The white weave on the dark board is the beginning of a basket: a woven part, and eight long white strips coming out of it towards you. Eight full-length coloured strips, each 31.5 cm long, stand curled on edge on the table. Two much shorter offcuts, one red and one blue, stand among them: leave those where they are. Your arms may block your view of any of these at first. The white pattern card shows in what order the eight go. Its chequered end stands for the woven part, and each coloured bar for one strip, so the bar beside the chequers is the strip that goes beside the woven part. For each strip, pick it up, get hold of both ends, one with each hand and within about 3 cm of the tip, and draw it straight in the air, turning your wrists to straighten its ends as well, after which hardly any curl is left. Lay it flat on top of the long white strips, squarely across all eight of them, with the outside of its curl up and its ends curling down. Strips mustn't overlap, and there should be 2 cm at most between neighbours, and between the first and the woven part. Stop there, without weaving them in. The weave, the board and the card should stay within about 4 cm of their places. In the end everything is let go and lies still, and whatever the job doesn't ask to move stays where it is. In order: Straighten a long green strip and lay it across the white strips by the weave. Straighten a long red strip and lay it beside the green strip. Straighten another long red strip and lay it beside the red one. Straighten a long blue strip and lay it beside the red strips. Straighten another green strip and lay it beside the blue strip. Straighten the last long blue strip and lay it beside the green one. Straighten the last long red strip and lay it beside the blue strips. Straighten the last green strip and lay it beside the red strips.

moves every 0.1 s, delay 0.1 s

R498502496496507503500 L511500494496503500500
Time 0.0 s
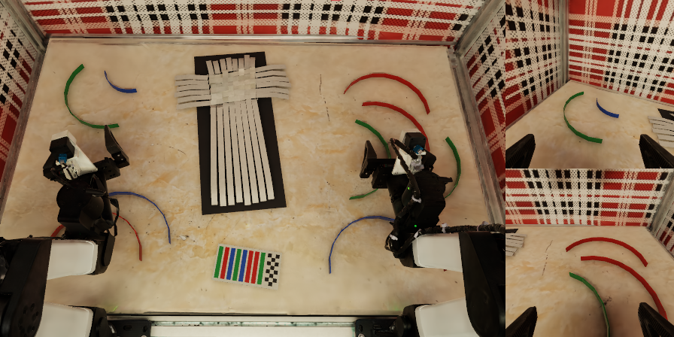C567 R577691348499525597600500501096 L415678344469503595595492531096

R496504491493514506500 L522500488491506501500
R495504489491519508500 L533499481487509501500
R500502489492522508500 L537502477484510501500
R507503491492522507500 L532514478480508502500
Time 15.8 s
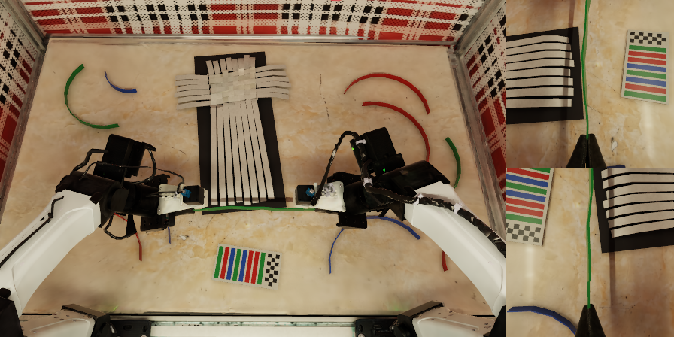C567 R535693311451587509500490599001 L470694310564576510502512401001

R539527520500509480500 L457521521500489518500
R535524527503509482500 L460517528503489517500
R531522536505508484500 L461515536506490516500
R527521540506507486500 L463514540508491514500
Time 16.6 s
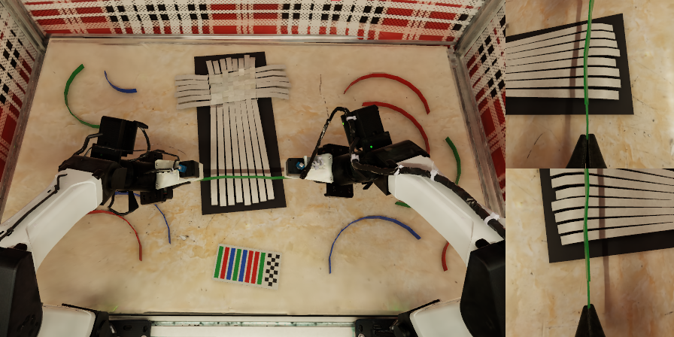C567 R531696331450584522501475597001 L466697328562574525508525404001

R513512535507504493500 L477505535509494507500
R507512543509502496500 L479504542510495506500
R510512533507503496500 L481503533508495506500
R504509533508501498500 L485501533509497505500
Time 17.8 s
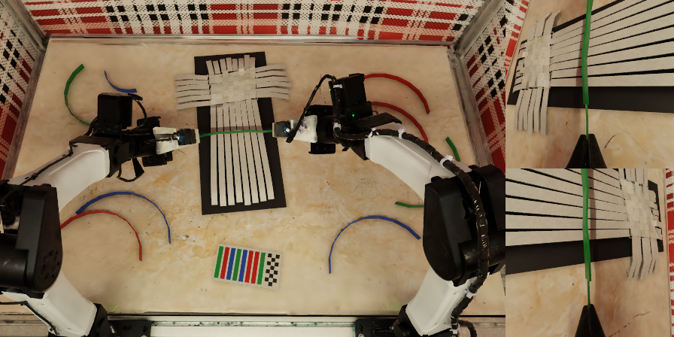C567 R526701362449575541499452588001 L461702356559567546513549414001

R494508535511498502500 L493500536513500500500
R493510538511498502500 L493501538513499500500
R493512533510497502500 L493502533511500501500
R495508522507498502500 L495498524509500501500
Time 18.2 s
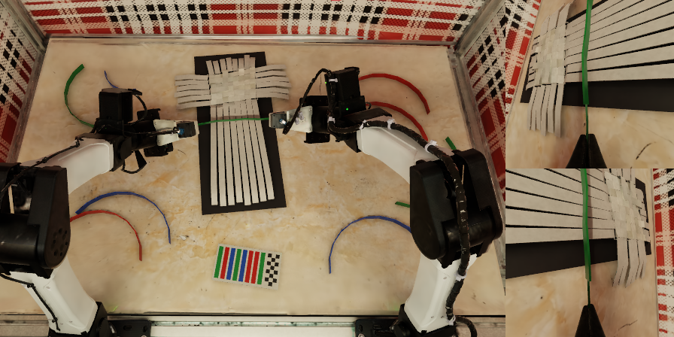C567 R524703372448571547499444583001 L460705365558563553514556418001

R496506519507498502500 L496496522509501500500
R497506517506498502500 L496496520508501500500
R497508517505498502500 L496498520507501500500
R496509514504498501500 L496499518506501500500
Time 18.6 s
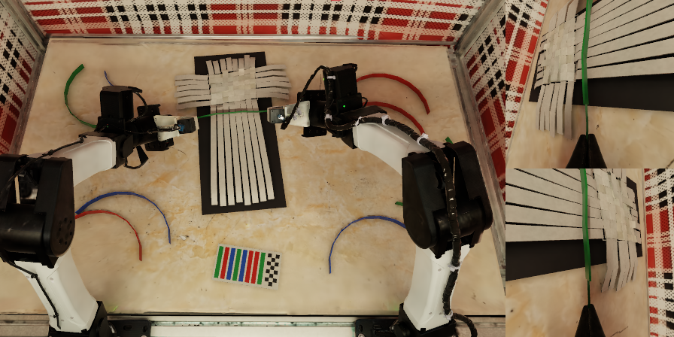C567 R524704377448568551499439580001 L459706370557560557515561422001

R497508512504498501500 L496498516506501500500
R497508511504498501500 L496498515505501500500
R497509511504498502500 L496498514505501500500
R497509512503498502500 L496498514505501500500
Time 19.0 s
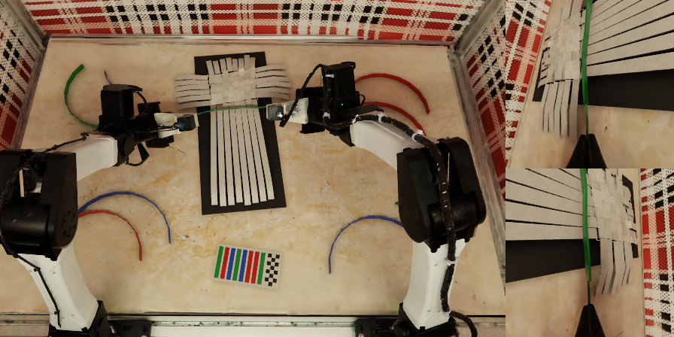C567 R523705380448566553499437577001 L459707373557558559515563424001

R497509509502498502500 L497498512504501500500
R498507506 L497496510504501500500
R499507503 L498495507503501500500
R499507502 L498495506503502500500
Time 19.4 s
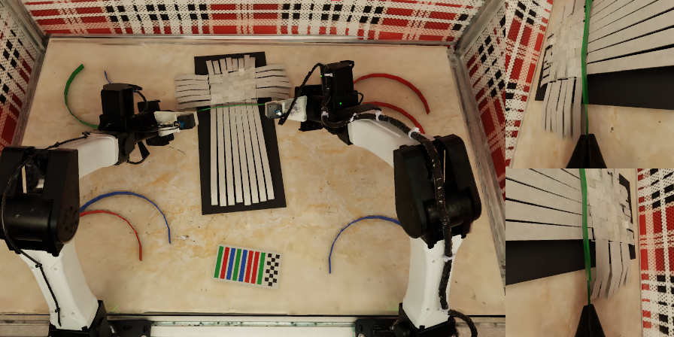C567 R523705382447565554499436576001 L458707374556557560515564425001

R499507501 L498496506503502500500
R499507501 L498496506
R499507500 L499497505
R500506499 L499497503
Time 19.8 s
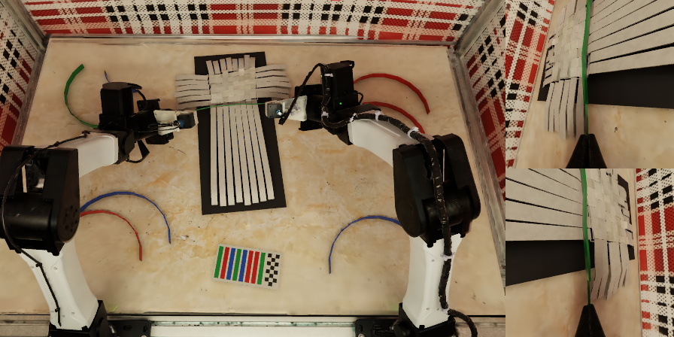C567 R522706382446564554499435576001 L458707375556556560514566426001

R500504499 L500497501
R501502499 L501498500
R501502499 L501498500
R501502499 L501499500
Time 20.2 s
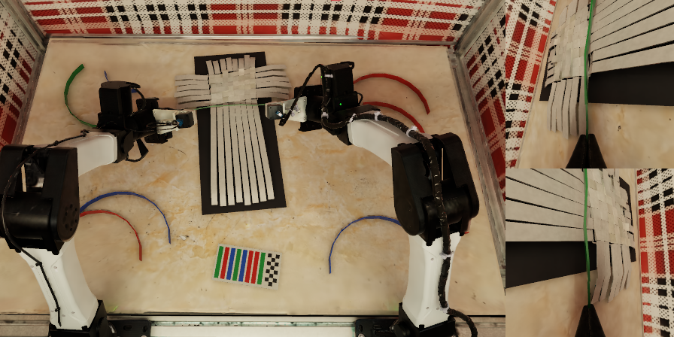C567 R522706382445564554499435576001 L458707376557556561514566426001

R501502499
R501503499
R501502499
R501502499
R501502499
R501502499
R501502499
R501502499
R501502499
R501502499
R501502499
R501502499
R501502500
R501502499
R500505504 L501503502
R500508509 L501507505
R499510512 L500509505
R499508513 L501508505
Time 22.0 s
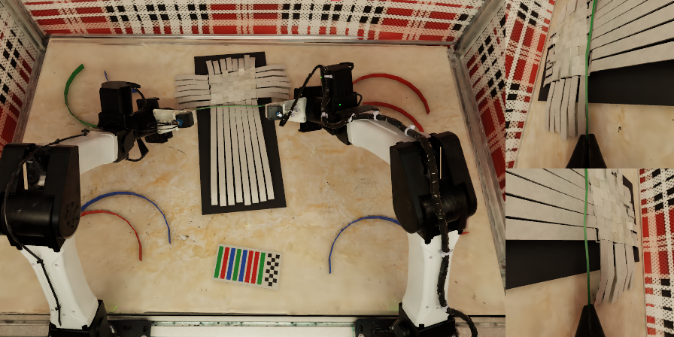C567 R522708383445564553499436577001 L458708376557556560514566426001

R499503510 L501504503
R500503507 L502503501
R500504505 L502503499
R500504504 L502503498
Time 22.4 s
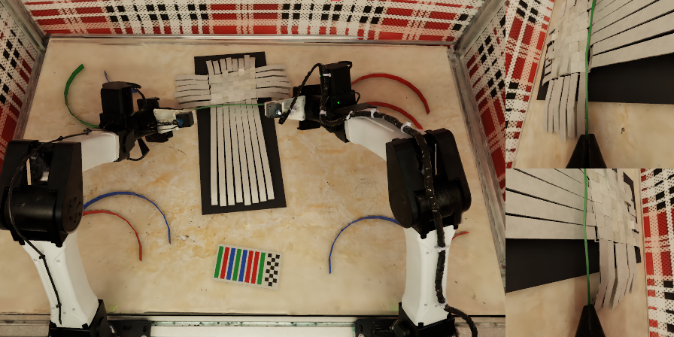C567 R522710385444564553499436577001 L457710378557555561514566427001

R500504504 L502503498
R500504504 L502504498
R501504504500500499526 L502504498499500500526
R501504503500500499526 L502503498499500500526
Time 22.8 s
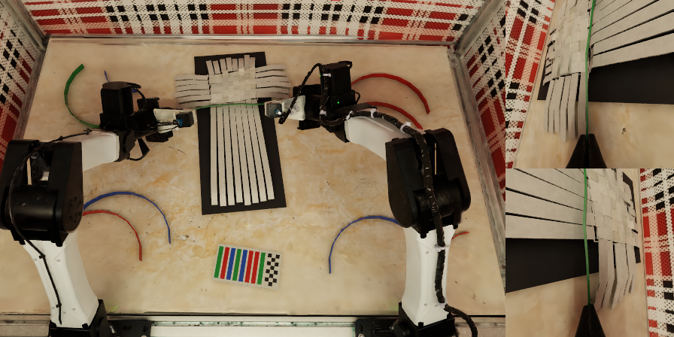C567 R522710386445564554499435576008 L457710378557555561514567427009

R500503502500500499518 L502503498499500500518
R497494501 L501502498
R496493500 L500502498
R496493500 L499502498
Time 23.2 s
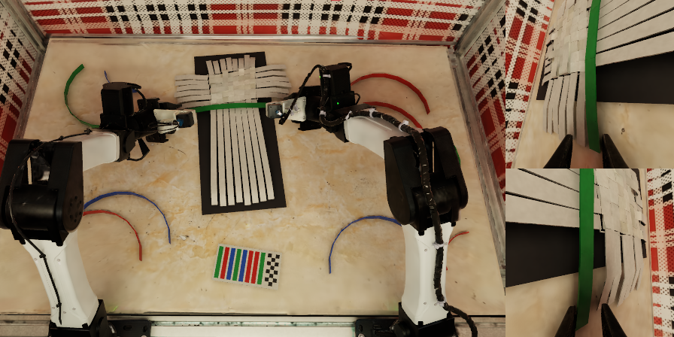C567 R523712386447566554499436577026 L457710378557555561514567427026

R502485494 L495493492
R509475488 L491484485
R519469485499505504500 L491473475496495498500
R528462483498510507500 L490458471496491496500
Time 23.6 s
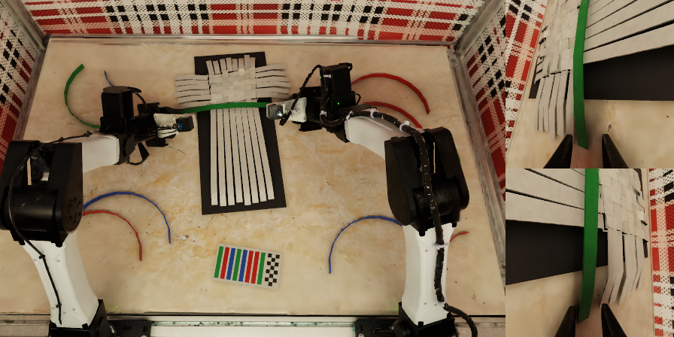C567 R524712384447567553498437578026 L457712374557557559515564424026

R526462488498512508500 L492457476497489495500
R530470493496515509500 L497465474494486494500
R533480495494517510500 L502476469490483494500
R532488495494516509500 L502484469489483495500
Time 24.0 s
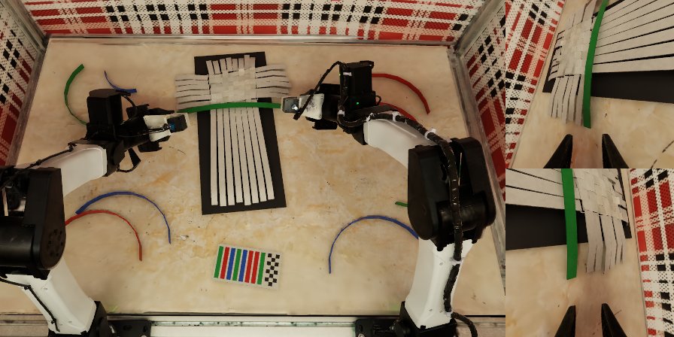C567 R533703382450565557511439578026 L455700366555556562525560424026

R537490497493518510500 L507482468490483494500
R538488499494519510500 L507481468490481494500
R533486500496517509500 L505484471491482495500
R535485500496518510500 L506483469490481494500
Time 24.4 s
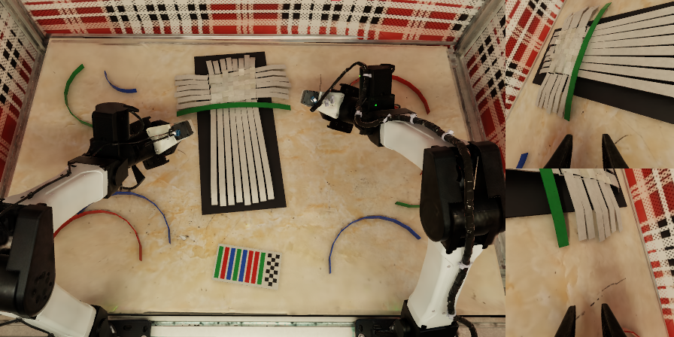C567 R545704382455566560529447580026 L460696354551559563538550422026

R536486501496518510500 L505483468490479494500
R532486500496516509500 L503487470490480495500
R535486500496518509500 L503486468490479495500
R536487499495519510500 L502487467489478494500
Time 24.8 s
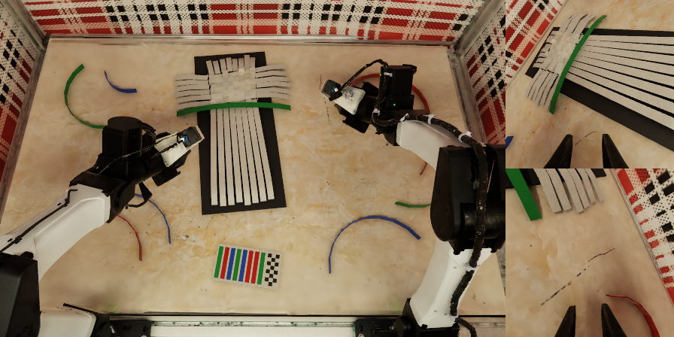C567 R557704383462567564547455576026 L465690343545562564553539425026

R532487498495517509500 L500490469490480495500
R535488499495518510500 L501488467489479495505
R537488499495519510500 L501489466488477495505
R532486500496517509500 L500491468489479496500
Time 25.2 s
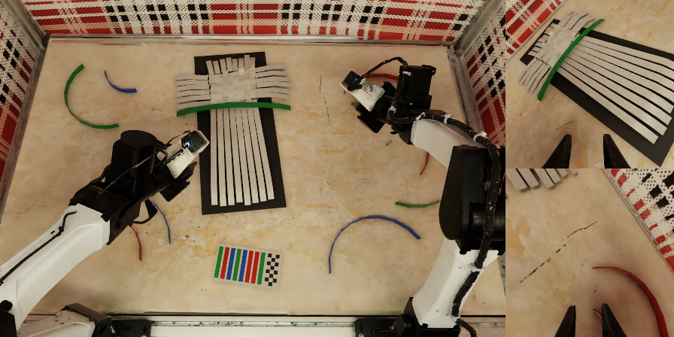C567 R567704383467568565561463570026 L469687334541566563564529429030

R535485502496517509500 L499488467490478495500
R536483503496518509500 L498487467490477495500
R532482504497517508500 L497486471492478496500
R535486503496518509500 L500481471492478495500
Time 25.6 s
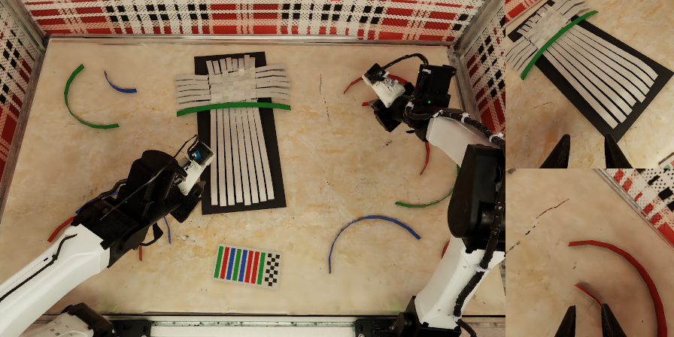C567 R580703384475570567576472558026 L475685320536572559576515436031

R536490502495519510500 L500478471492476494500
R532491502495517509500 L499478475494478495500
R536497502494518509500 L497479475494478495500
R539503501492520510500 L495481476494478496500
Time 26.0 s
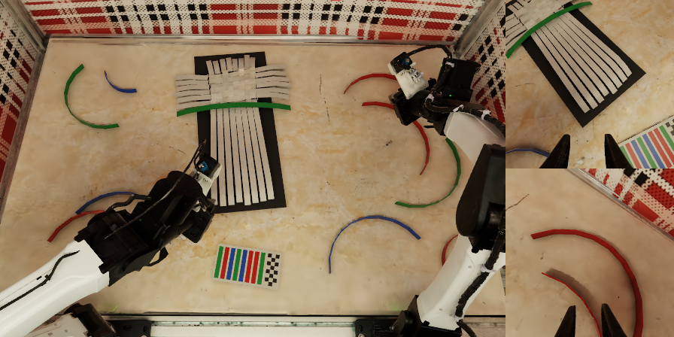C567 R591699386481571568587480546026 L479681310531576557585505447031

R531508499493517509500 L493482483496481497500
R531513497492517509500 L491485492499486498500
R526514497493515509500 L486488501502489500500
R525513500494515508500 L487489504503492501500
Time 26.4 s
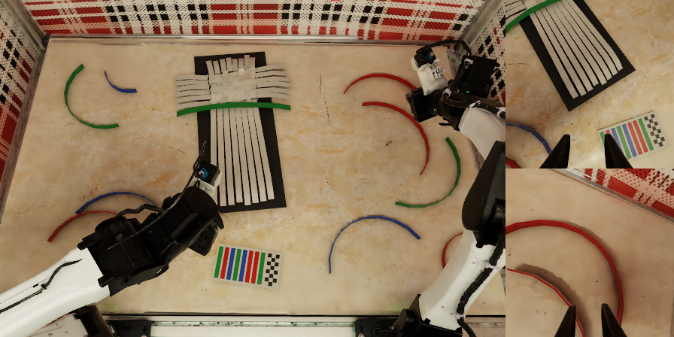C567 R601702386486574566594489532026 L480680304527579554590499456031

R522510499495513507500 L490488505505494501500
R518509499496511506500 L491487505505495501500
R514508499497509505500 L492486505505496501500
R512508500497508504500 L493487505505497500500
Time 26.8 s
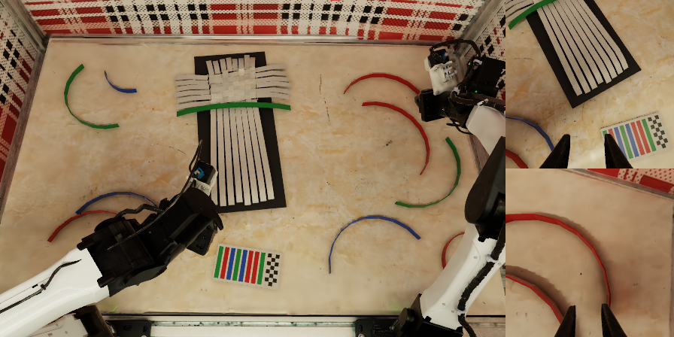C567 R607705386489576564597495522026 L478679304525579556591500460031

R511508499497508504500 L496491504504498500500
R511507499498507504500 L498497502
R510506499498507503500
R511506500498507503500
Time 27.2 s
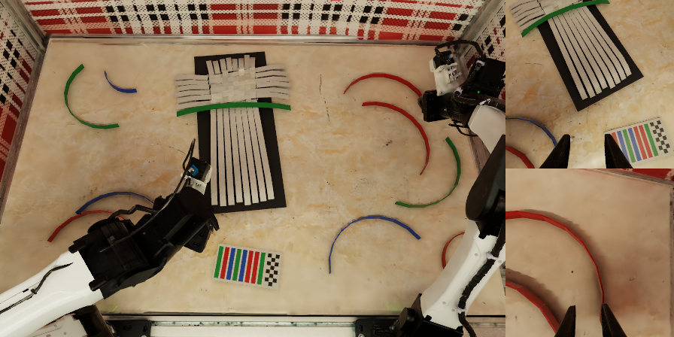C567 R609707385490577563598498517026 L477676306524577559592501461031

R509505501499506503500
R507504500499504502500
R505503499499503502500
R503501500
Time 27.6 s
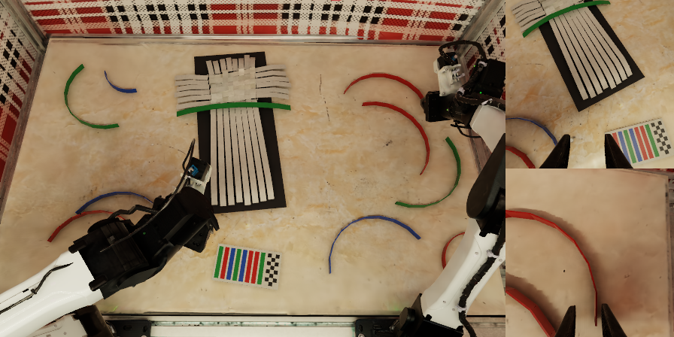C567 R612708385491578562599500514026 L477676306523577560592502462031

R503501500
R502501500
R502502500
R502502500
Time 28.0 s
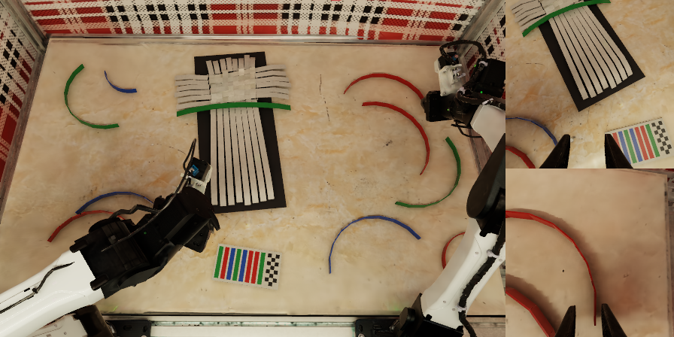C567 R612708385491578562599501513026 L477677306523577559592502462031

R502501500
hold
hold
hold
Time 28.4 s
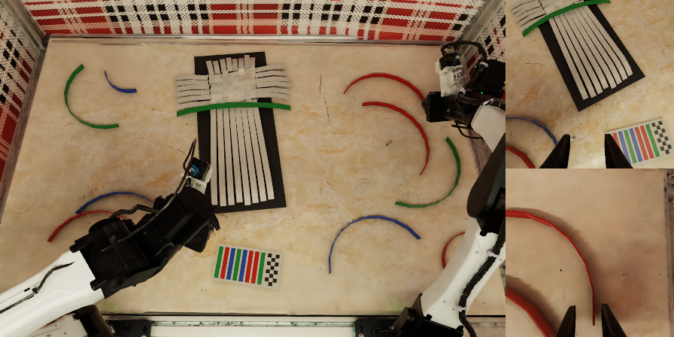C567 R612709385492578562599502512026 L477677306523577559592502462031

hold
R501505500
R502511500501501499500
R504515500
R504518499
R503518497500502500500
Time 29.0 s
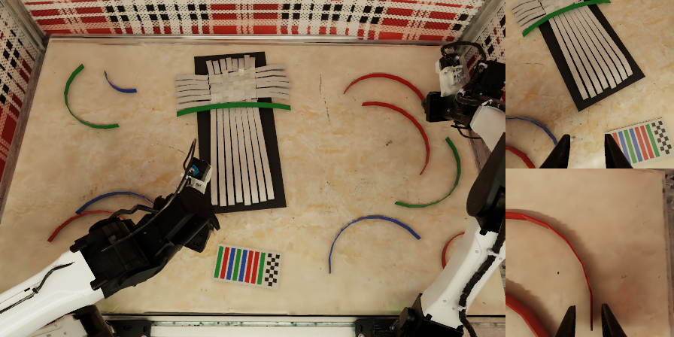C567 R613710386492578563599501511026 L477677306523577559592502462031

R502516497
R501512497499501500487
R501508498500500500487
R500507497500500500493
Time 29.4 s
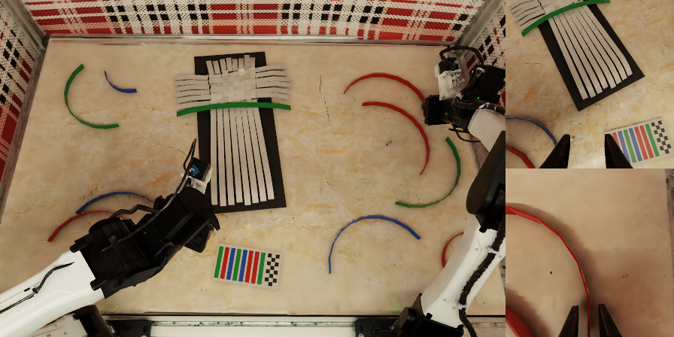C567 R614713386493578562599501510017 L477677306523577559592502462031

R500505497
R499506497
R499506497
R499505497499500500487
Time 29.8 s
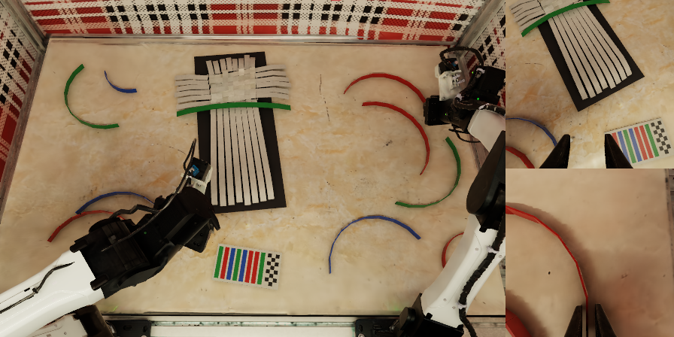C567 R614714385493578563600501510014 L477677306524577559592501461031

R500503498499500500487
hold
hold
hold
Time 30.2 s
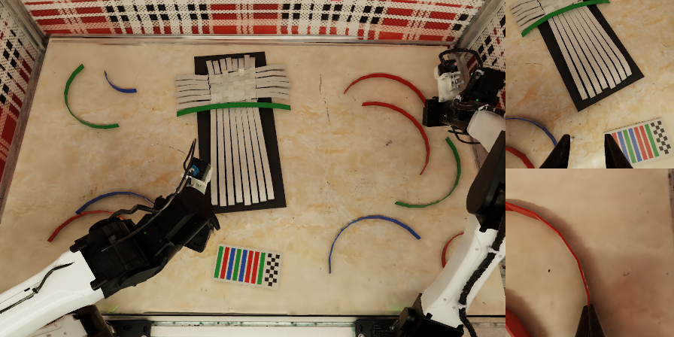C567 R614714385493578562600501510001 L477677306524577559592501461031

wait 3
R500489499499500502500
R500476499499500504500
R499455499499500507500
R498434500499500511500
R487421494502498509500
R476415484503496506500
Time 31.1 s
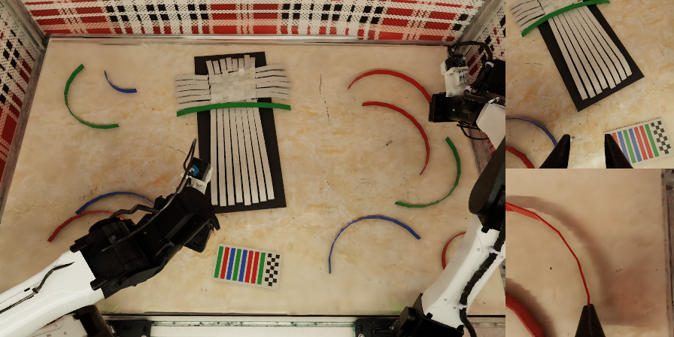C567 R615706385489579560599508508001 L477677306524577559592501461031

R475434482502495504500
R471453477502495503500
R464475473501495503500
R457485467500494503500
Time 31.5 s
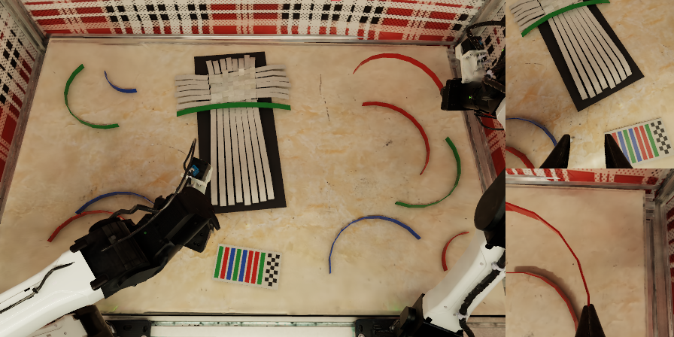C567 R611693378486579559599510510001 L477677306524577559592501461031

R464480479502495502500
R467472485506495500500
R468471484508496500500
R462475475507496500500
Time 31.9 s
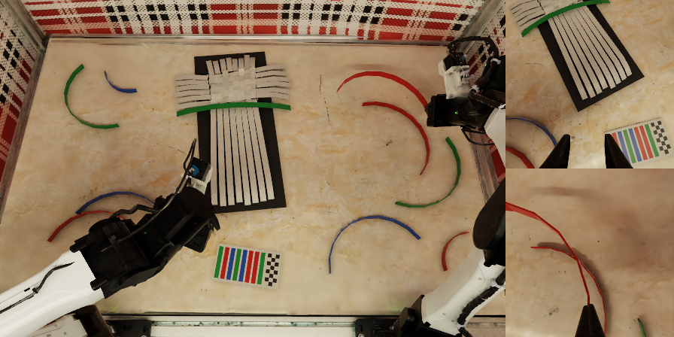C567 R601694369482581556598513514001 L477677306524577559592501461031

R470475484507496500500
R472474486507497499500
R472476485507497499500
R465480476506497499500
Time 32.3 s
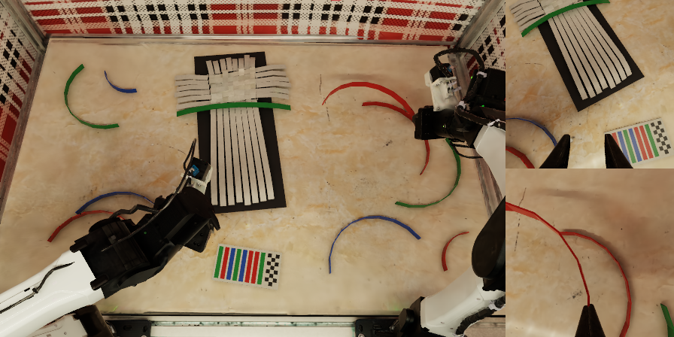C567 R593693363480580556598513517001 L477677306524577559592501461031

R472479484506497499500
R473478485507497499500
R473479483507498499500
R466483475505497500500
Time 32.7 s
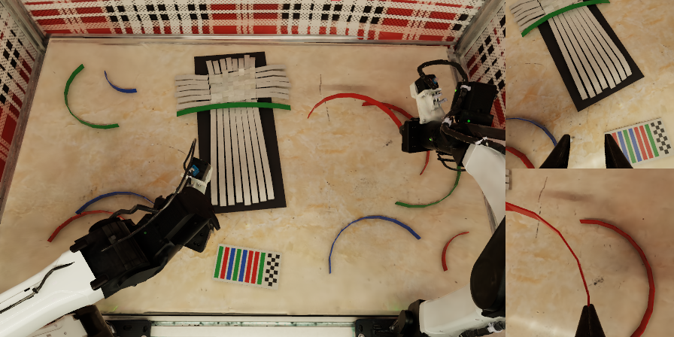C567 R583692354478580556597512520001 L477677306524577559592501461031

R473481483505498500500
R474480485506498500500
R473483481505498500500
R466486473505497500500
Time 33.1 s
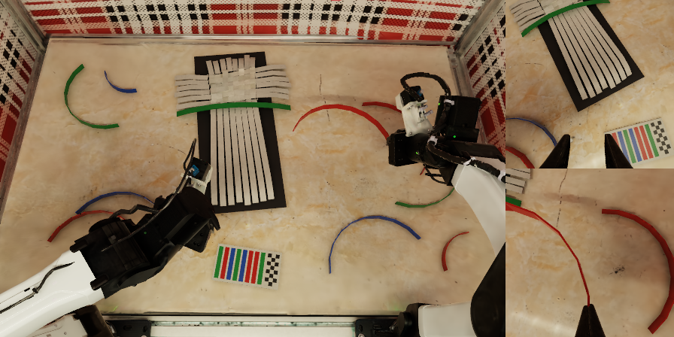C567 R574691347476580555596512523001 L477677306524577559592501461031

R474484481505498500500
R476484482505499500500
R474485481505499500500
R467488473504498500500
